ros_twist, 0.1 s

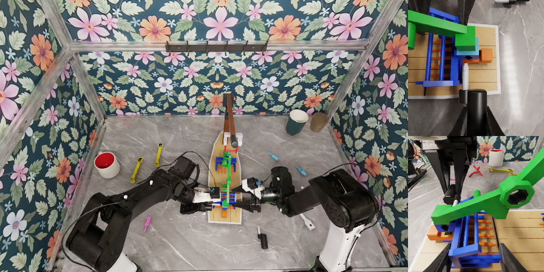R 273 -52 59, 6 97 -25, 100 -6 -2, 55. L 235 70 70, -4 -57 -82, -100 7 0, 22. Camera -107 72 900, 63 -1 -78, -1 -100 0

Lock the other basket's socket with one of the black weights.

right_twist: {linear: {x: 0.000, y: 0.000, z: 0.000}, angular: {x: 0.00, y: 0.00, z: 0.00}}
right_gripper: {position: 0.043}
left_twist: {linear: {x: -0.007, y: -0.009, z: 0.009}, angular: {x: 0.01, y: 0.04, z: 0.01}}
left_gripper: {position: 0.010}
